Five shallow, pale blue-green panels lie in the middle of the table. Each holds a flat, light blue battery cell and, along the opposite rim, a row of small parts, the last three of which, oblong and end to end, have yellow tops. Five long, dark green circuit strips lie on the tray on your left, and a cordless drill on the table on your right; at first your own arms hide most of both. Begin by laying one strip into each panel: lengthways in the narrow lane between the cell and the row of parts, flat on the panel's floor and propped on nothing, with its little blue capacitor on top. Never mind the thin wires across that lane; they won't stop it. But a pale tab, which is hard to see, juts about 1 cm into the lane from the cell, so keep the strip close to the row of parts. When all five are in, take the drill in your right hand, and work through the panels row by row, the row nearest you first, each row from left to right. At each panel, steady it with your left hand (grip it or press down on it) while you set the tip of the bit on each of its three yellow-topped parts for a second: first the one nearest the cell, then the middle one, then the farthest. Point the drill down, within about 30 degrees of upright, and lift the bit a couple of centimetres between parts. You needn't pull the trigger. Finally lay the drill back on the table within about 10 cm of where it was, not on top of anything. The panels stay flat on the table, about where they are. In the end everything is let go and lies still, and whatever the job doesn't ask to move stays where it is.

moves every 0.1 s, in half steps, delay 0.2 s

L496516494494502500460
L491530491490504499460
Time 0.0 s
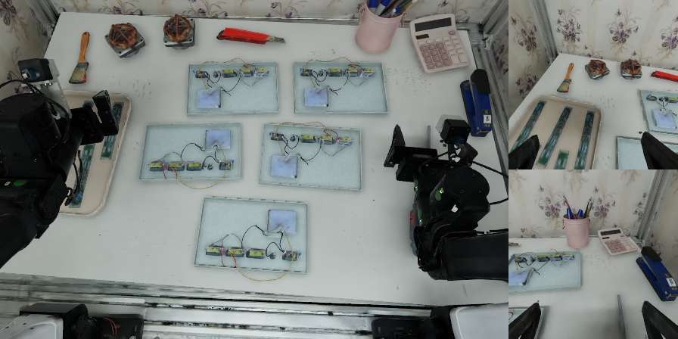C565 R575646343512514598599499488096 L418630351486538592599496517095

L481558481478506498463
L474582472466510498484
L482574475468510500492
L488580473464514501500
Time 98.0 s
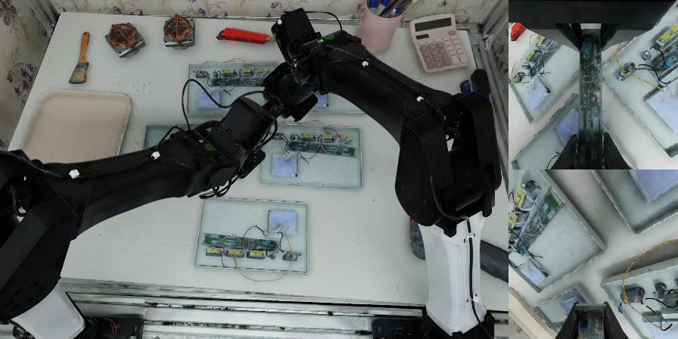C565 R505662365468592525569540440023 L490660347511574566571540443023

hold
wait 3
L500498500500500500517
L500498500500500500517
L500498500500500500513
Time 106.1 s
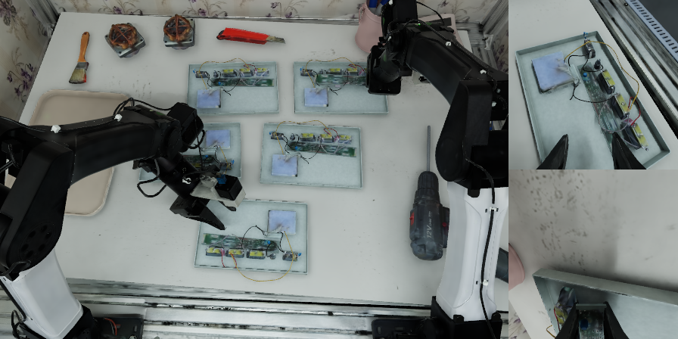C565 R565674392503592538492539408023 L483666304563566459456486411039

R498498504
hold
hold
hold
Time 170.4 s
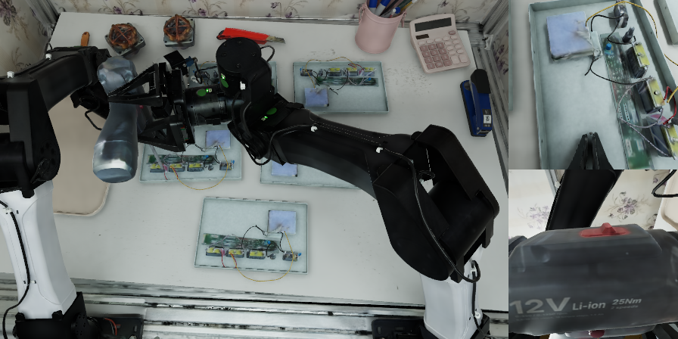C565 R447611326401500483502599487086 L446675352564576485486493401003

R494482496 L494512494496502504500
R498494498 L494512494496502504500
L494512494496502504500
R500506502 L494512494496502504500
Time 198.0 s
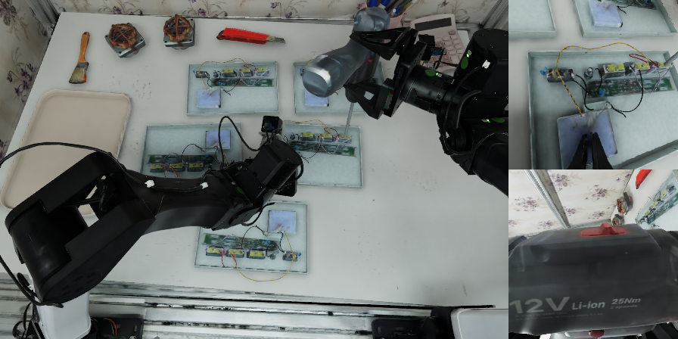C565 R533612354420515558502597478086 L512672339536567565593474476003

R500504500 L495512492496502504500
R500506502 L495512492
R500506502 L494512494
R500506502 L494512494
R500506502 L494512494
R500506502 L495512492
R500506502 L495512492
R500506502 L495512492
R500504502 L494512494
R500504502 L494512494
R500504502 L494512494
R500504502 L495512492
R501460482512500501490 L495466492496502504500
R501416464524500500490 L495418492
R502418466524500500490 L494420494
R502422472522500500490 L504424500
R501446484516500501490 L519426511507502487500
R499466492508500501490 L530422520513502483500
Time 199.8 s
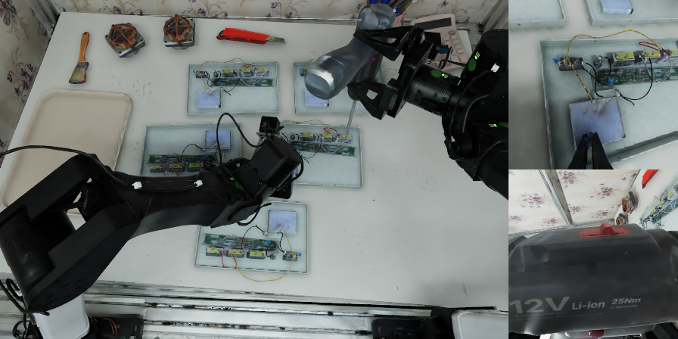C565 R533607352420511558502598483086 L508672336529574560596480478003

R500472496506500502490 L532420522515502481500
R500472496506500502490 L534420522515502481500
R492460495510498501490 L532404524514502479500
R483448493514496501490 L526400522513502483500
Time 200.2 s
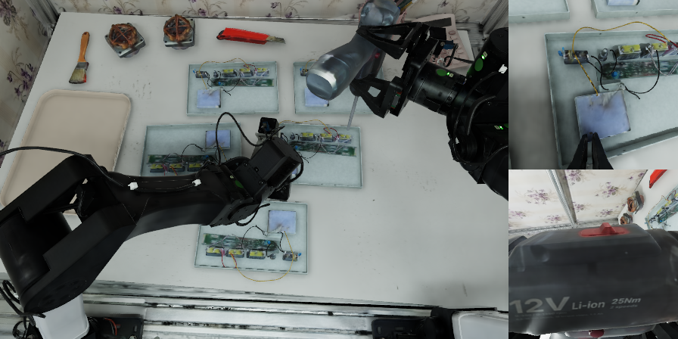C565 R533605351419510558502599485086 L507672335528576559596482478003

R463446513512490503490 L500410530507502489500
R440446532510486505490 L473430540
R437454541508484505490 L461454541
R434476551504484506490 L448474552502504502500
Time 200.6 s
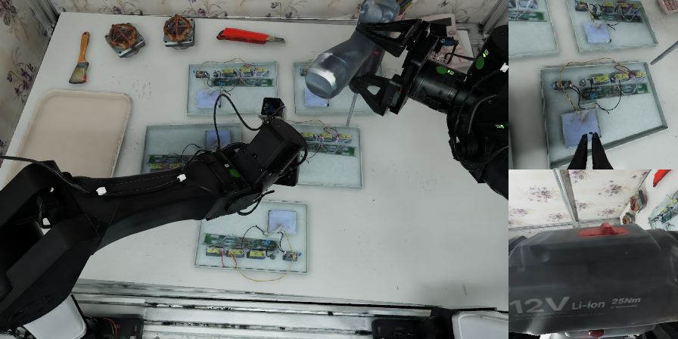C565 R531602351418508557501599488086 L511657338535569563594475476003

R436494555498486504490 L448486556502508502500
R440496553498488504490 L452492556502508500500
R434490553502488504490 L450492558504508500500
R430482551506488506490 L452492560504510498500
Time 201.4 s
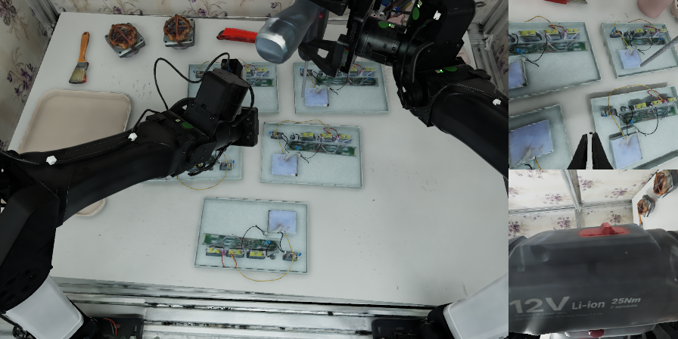C565 R511599365410505543500599489086 L492653355534571562594475478003

R429480545511490509490 L459520565506510500500
R427482543511490509490 L459528567504510500500
R433482543511492509490 L462526563506510498500
R431486545511492509490 L459530567506510498500
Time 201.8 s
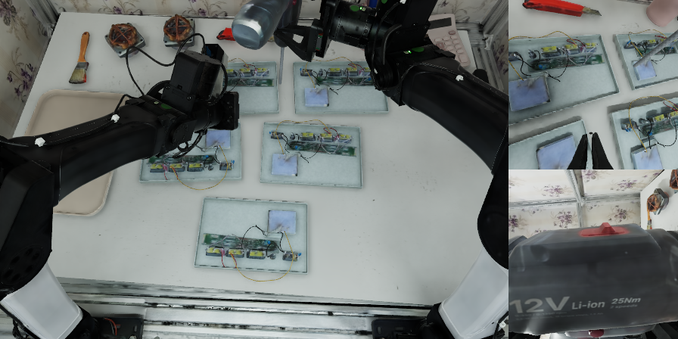C565 R501599371407501537498600492086 L484654364535570562594474476003

R433490543511492509490 L462530563508510497500
R437490543511494509490 L466530561508510497500
R454490529509498507490 L479522546508510497500
R464492525507500508490 L485520539508510497500
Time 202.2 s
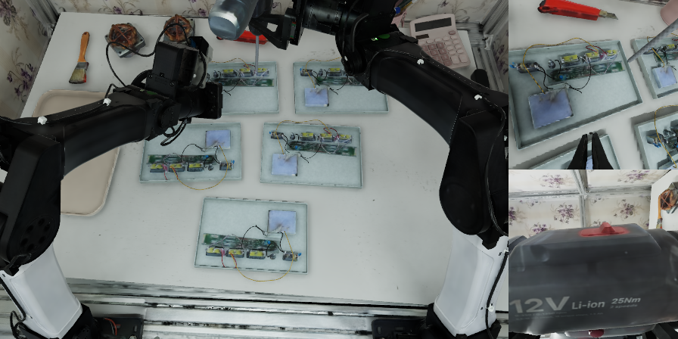C565 R491600378405497530496600495086 L476658372536571561593474475003

R468490524507500508490 L489518537508508497500
R468488526509500507490 L487520537508508499500
R470490524507502508490 L483522535506506500500
R473492518504502506490 L484520531506504500500
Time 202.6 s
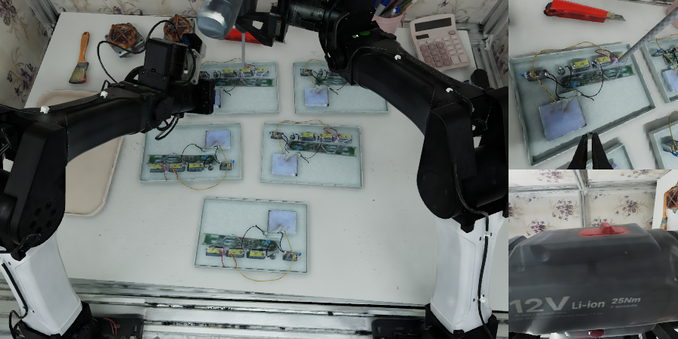C565 R486602381404495527494600497086 L473661376538570560592473473003

R473492516504502506490 L488518529506504498500
R475490518504502506490 L490516527506504498500
R475488518506504506490 L490516527506504498500
R477490518504504506490 L488518529506504500500
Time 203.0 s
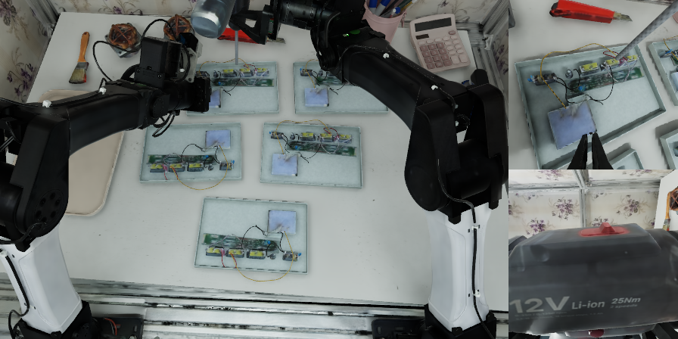C565 R483603383403494525493600498086 L470663379538570560592474472003

R481488515504504506490 L490516525506504500500
R485488513504506506490 L493514521506504500500
R487486511502506506490 L495512516506504500500
R489484509502506504490 L497510516
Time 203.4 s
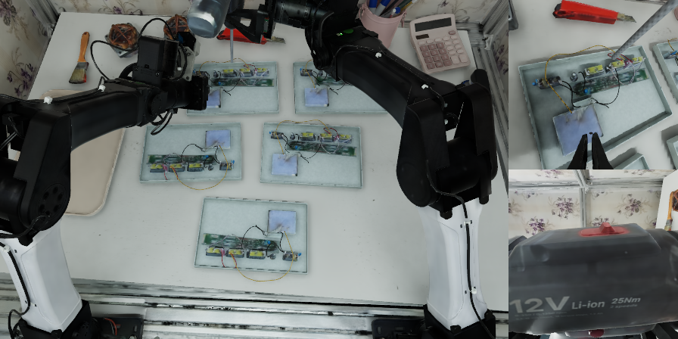C565 R481604384403493523492600499086 L469664380539570560592474471003

R489484509502506504490 L497510516
R489486511502506504490 L497512516
R491488511502506504490 L497510512
R495492510500506502490 L499504508
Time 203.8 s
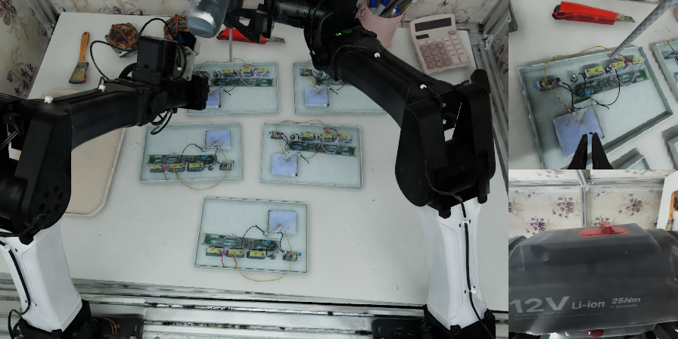C565 R480603384403492523492600500086 L469664381539569561592474470003

R501498510500506502490 L500498506
R505500510 L502496504
R505502508
R504502504
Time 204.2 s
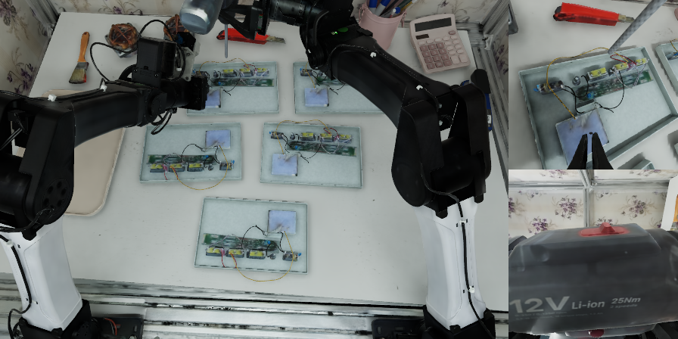C565 R479602385404491525491600501086 L469665383540568561592474469003

L498504498
L498504498
L498504498
L500502498
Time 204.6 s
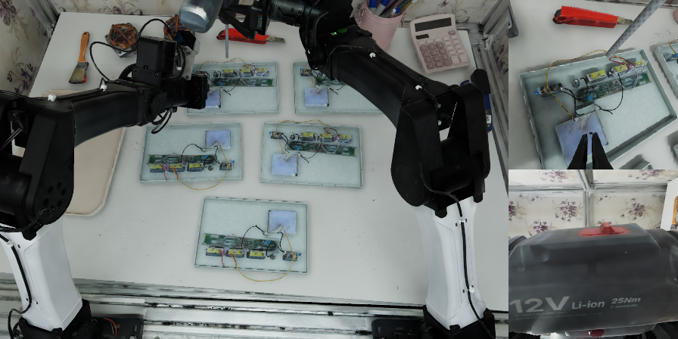C565 R479602386404491526491600500086 L469665383540568562591474469003

L498502498
hold
hold
hold
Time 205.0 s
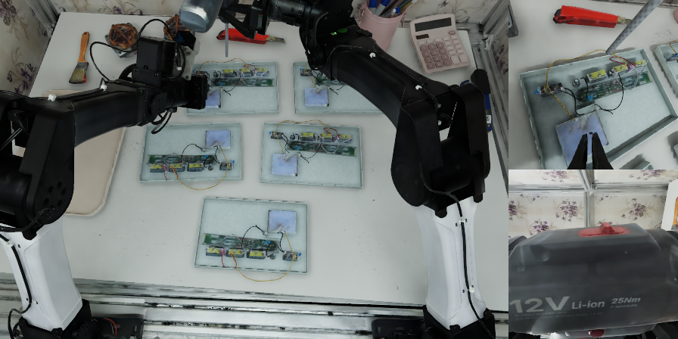C565 R479602385404490526490600501086 L469665383540568562591474469003

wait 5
R498510498498498498490 L498516496
R496516498 L498528496498498500500
R494520500496500498490 L496536496
R496522500 L498532496
R496526504 L496528494
R496530504494500498490 L498522496
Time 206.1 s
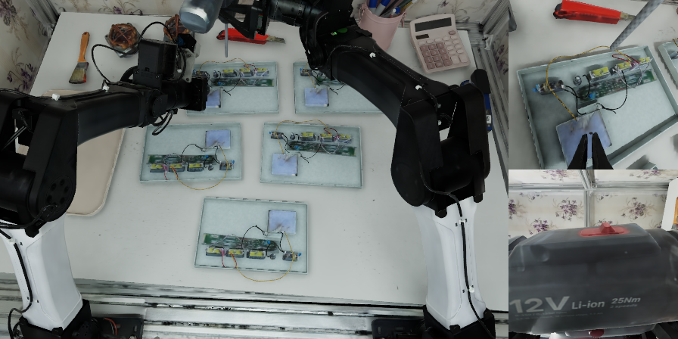C565 R479602385404490525490600501086 L469668383540569561592474469003

R496532506494500498490 L498522494
R496534506492500497490 L498526494498498500500
R497538508492500497490 L496528494
R496536506492500497490 L496526494
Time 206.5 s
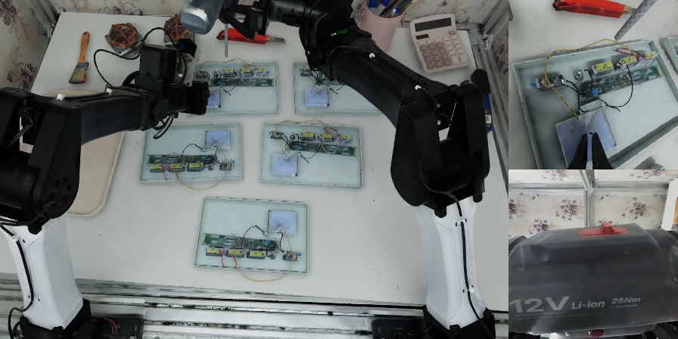C565 R479603385404490525490600501086 L468671382540569561592474469003

R496534506492500497490 L498518496
R496530504492500497490 L498518494
R498526504494500498490 L497518492
R498526504494500498490 L495518492
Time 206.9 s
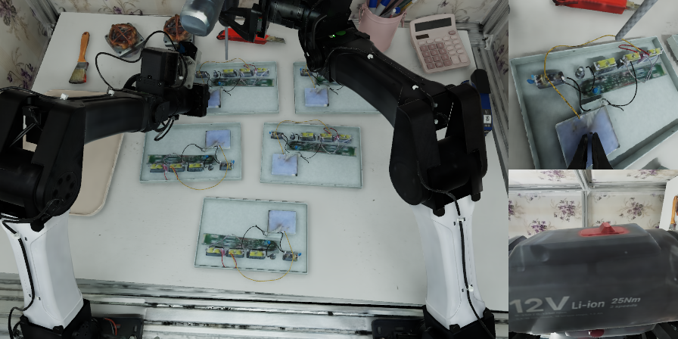C565 R479604386404491525491600500086 L468672383540569561592474469003

R498526504494500498490 L495518490
R498526504494500498490 L495518490
R498524504494500498490 L495518490
R498518502 L495518490
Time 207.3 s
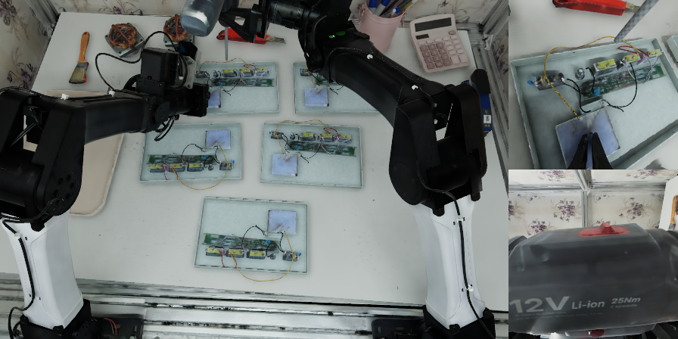C565 R479605386404491525491600500086 L468672383540568562592474469003

R498510500 L495516490494498502500
L495516490494498502500
R500494500 L495516490494498502500
R500494500 L495516490494498502500
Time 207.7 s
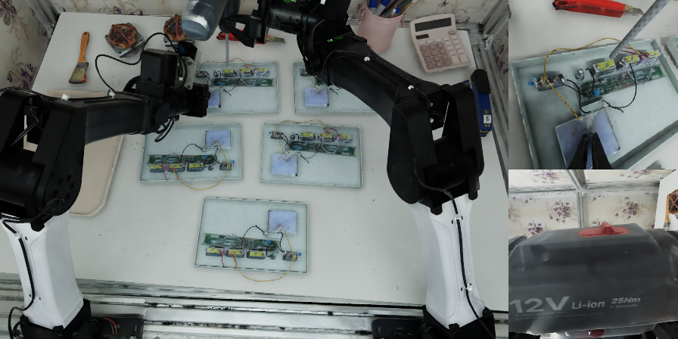C565 R478608386404492526491600497086 L468672383540567563591474469003

R500494500 L497516490492500503500
R498496500 L497516490492500503500
R498500502498500500490 L497516490492500503500
R498506502 L497514492
R496512504496500498490 L497512492
R496514504 L497512492
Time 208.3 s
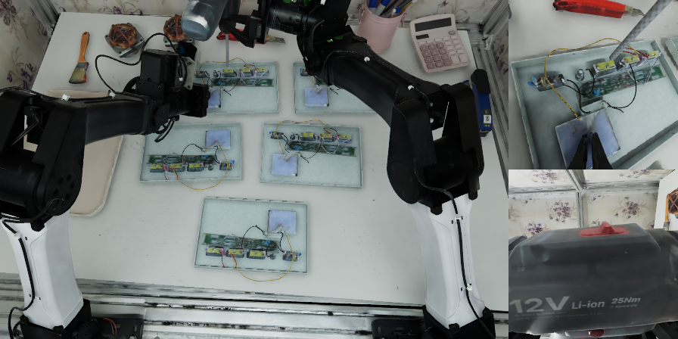C565 R478608386404493526491600497086 L468672383540567563591474469003

R496520506 L499512492
R496522506 L499512492
R496520506496500498490 L499512492
R496518506 L499512492
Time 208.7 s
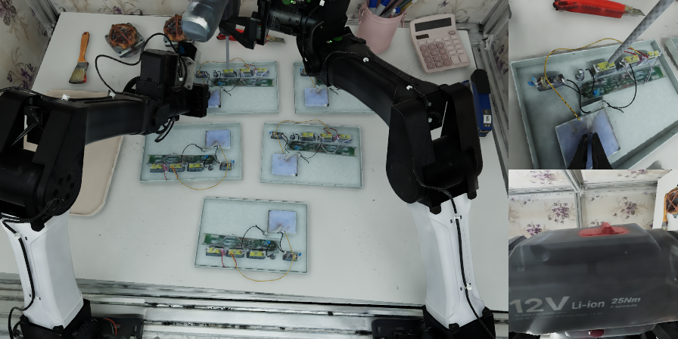C565 R478610387404493526492600495086 L468672383540567563591474469003

R496512504 L497512492
R498510504498500498490 L497512492
R498510504 L497512492
R496514504 L499512492
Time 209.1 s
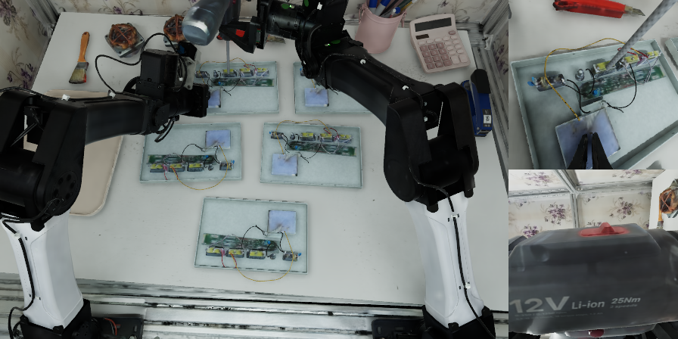C565 R478613387404494526492600494086 L468672383540567563591474469003

R496516504496500498490 L499512492
R496520506 L497512492
R500500500500500500490 L497512492
L499512492
L499512492
L497512492
R500502500 L499512492
R498506502 L499512492
R498504502 L499512492
R498504500 L497512492
R500504502 L497512492
R500504502 L499512492
R500504502 L499512492
R498504500 L497512492
R498504500 L497512492
R500504502 L497512492
R498504500 L499512492
R500504500 L497512492
R503460490506500502490 L497512492
R509416479512500505490 L499512492
R509418479512500505490 L497512492
R509420479512500505490 L497512492
R509420481512500505490 L499512492
R509420479512500505490 L497512492
R523426486510502503490 L497512492
R533432492508506503490 L499512492
R542438495506506502490 L499512492
R538442493506506502490 L499512492
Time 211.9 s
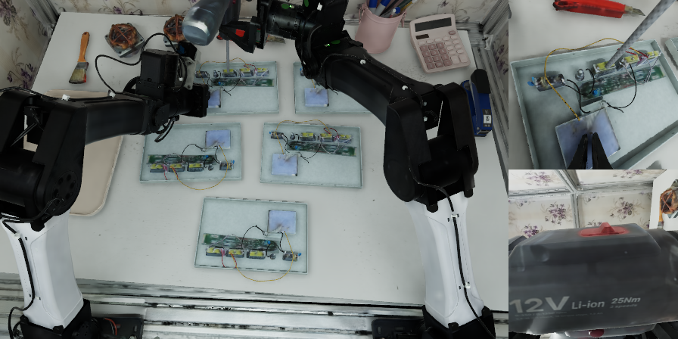C565 R478613387404494526492600494086 L468672383540567563591474469003

R536448497506506502490 L497512492
R530452494504504502490 L497512492
R523454492504504502490 L499512492
R523454490504504502490 L497512492
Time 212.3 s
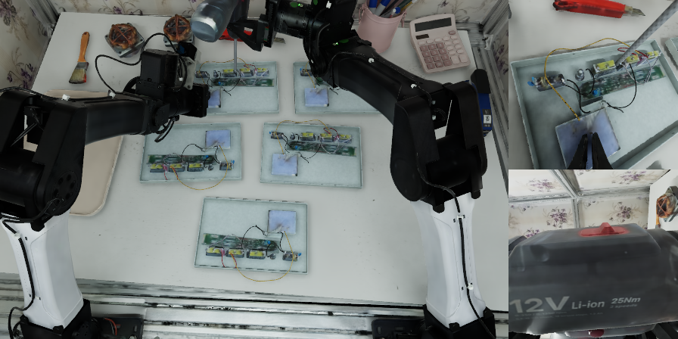C565 R482613389404495529492599493086 L468672383540567563591474469003

R523452490506504502490 L497512492
R523454492504504502490 L497512492
R524454494506504502490 L497512492
R524454494506504502490 L497512492
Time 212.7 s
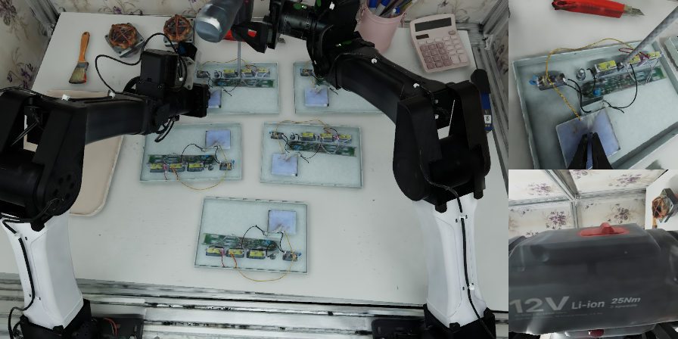C565 R484614389404495529493599492086 L469672383541567562591474469003

R522452494506504502490 L497512492
R522452494506504502490 L495512492
R522450494506504502490 L495512492
R522450494506504502490 L497512492
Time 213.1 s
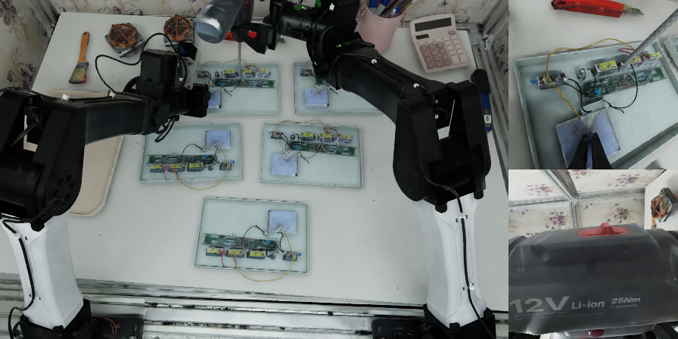C565 R484614389404496529493599491086 L469672383541567562591473468003

R520452495506504502490 L495512492
R516460497506502502490 L496512494
R508476497 L496512494
R494496496 L496512494
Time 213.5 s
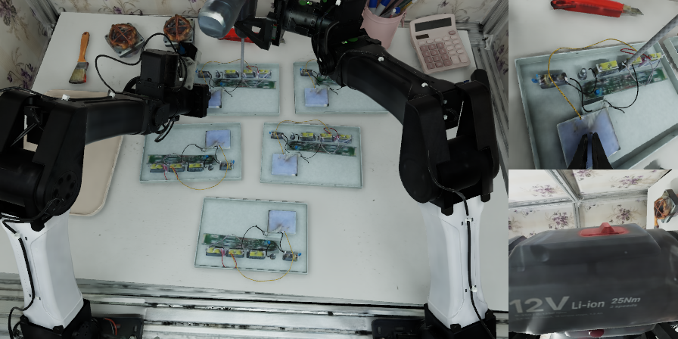C565 R487610388405495531492599493086 L469672383541567562591473468003

R486512495 L496512494
R481516493 L496512494
R484514495 L496512494
R488514497 L496512494
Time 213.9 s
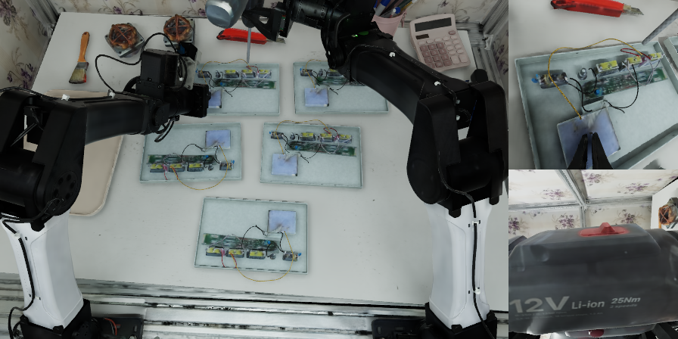C565 R489606389406493532491600495086 L469672383541567562591473468003

R494514500 L496512494
R498514504 L496512494
R502514506 L496512494
R502512506 L496512494
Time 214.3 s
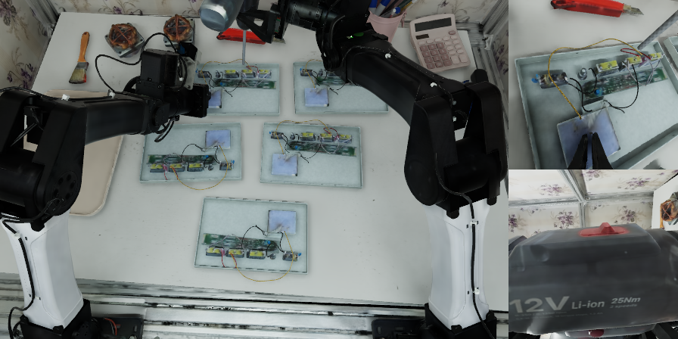C565 R487606388405493531492600495086 L469672383541567562591473468003

R502518506 L496512494
R505524508496502498490 L496512494
R505530510 L496512494
R507534510494502498490 L496512494
R507540512492502497490 L496512494
R507546512490502497490 L496512494
R505552512490502497490 L496512494
R503556512488502497490 L496512494
R503560512488502497490 L496512494
R503560512488502497490 L496512494
R503556512488502497490 L496512494
R503552512490502497490 L496512494
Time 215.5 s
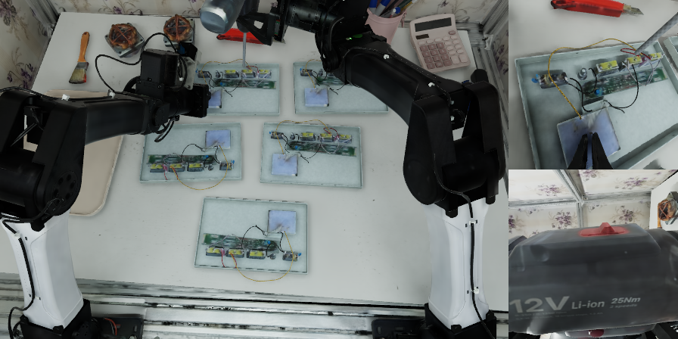C565 R487608388405495531492599494086 L469672383541567562591473468003

R505548512490502497490 L496512494
R505548510490502497490 L496512494
R503548510490502497490 L496512494
R505548510490502497490 L496512494
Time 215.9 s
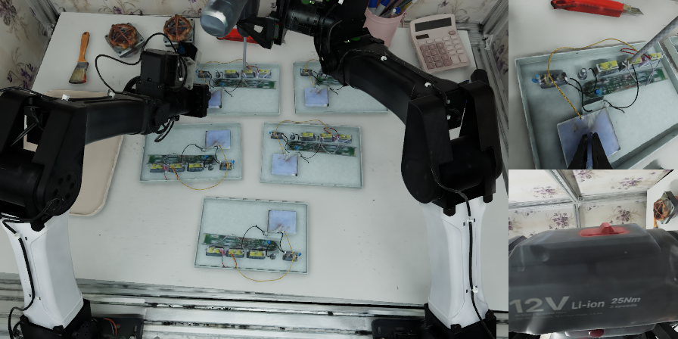C565 R487611388405496531493599492086 L469672383541567562591473468003

R505548510490502497490 L496512494
R505540510492502499490 L496512494
R505530508494502498490 L496512494
R506522506 L496512494
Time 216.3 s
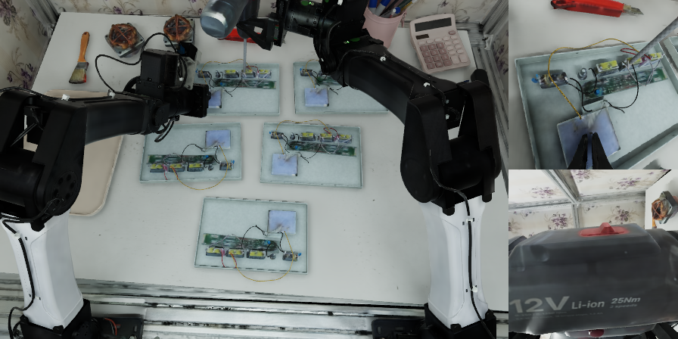C565 R487612389405496531493599491086 L469672383541567562591473468003

R506516506496502498490 L496512494
R506512504 L496512494
R506512504 L496512494
R506512504 L496512494
R500500500500500500490 L496512494
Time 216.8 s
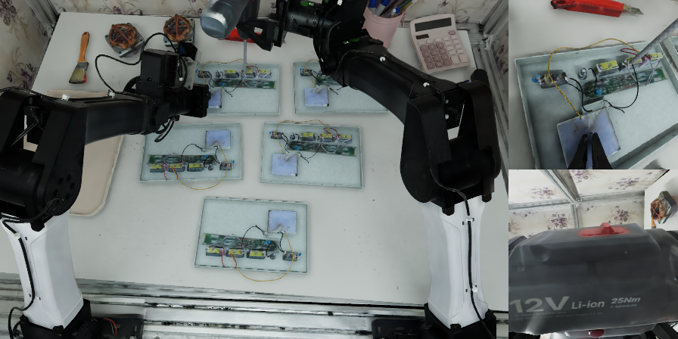C565 R487612389405496531493599491086 L469672383541567562591473468003

L496512494
L496512494
L496512494
R502502502 L496512494
R502504502 L496512494
R500504502 L496512494
R500504502 L496512494
R500504500 L496512494
R500504500 L496512494
R500504500 L496512494
R500504500 L496512494
R500504500 L496512494
R500504500 L496512494
R500504502 L496512494
R500504500 L496512494
R503458490508500503490 L496512494
R508412477516500505490 L496512494
R508414477516500505490 L496512494
R508416477514500505490 L496512494
R509418479514500505490 L496512494
R507422479514500505490 L496512494
R523434486510504503490 L496512494
R537440491508506503490 L496512494
R546448495506508502490 L496512494
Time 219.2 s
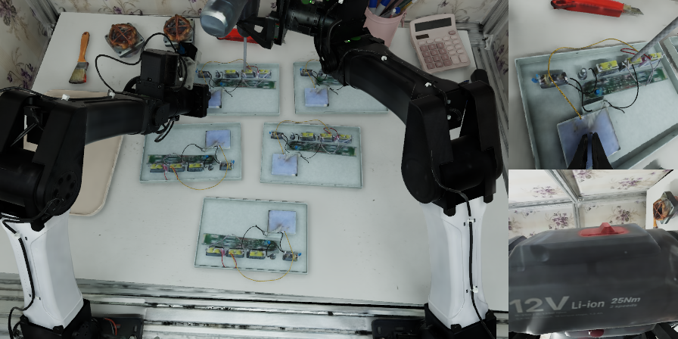C565 R487611388405496531493599492086 L469672383541567562591473468003

R542458499504506502490 L496512494
R534470500502506502490 L496512494
R524478496 L496512494
R518480493500502502490 L496512494
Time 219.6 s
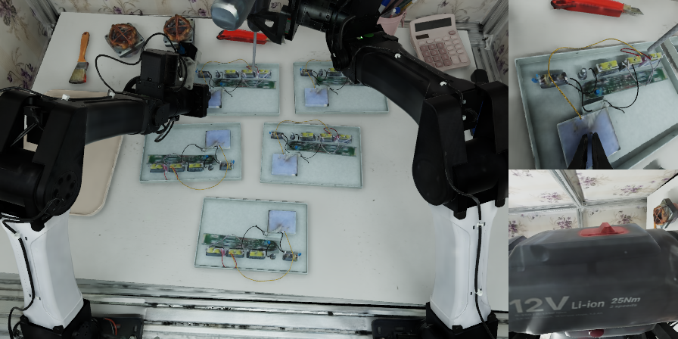C565 R493608389406495534493599493086 L469672383541567562591473468003

R513474489 L496512494
R513470489504502502490 L496512494
R517468491 L496512494
R517466491504502502490 L496512494
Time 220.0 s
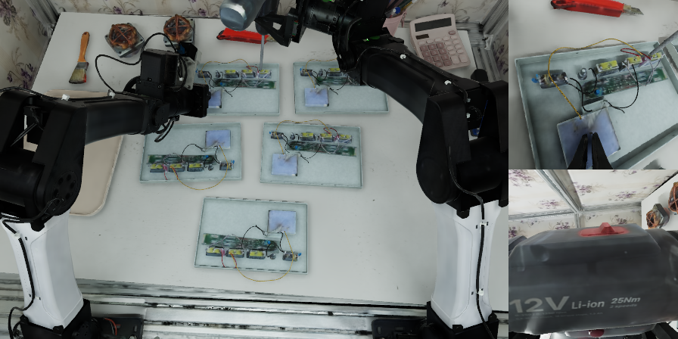C565 R496611390407497536493599490086 L469672383541567562591473468003

R516466493 L496512494
R511466491 L496512494
R507466489 L496512494
R503466488 L496512494
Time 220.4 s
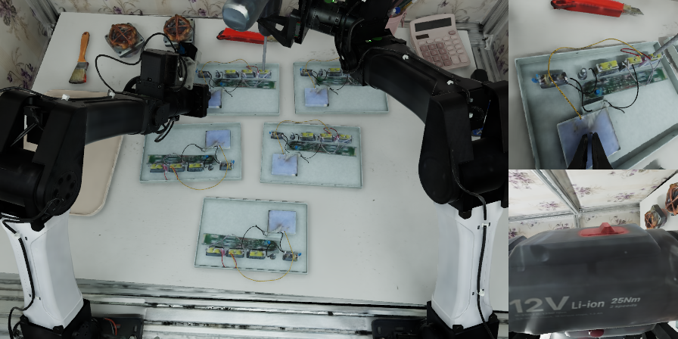C565 R497611391407497537493599490086 L469672383541567562591473468003

R503466488 L496512494
R503466488 L496512494
R503466490 L496512494
R501472492 L496512494
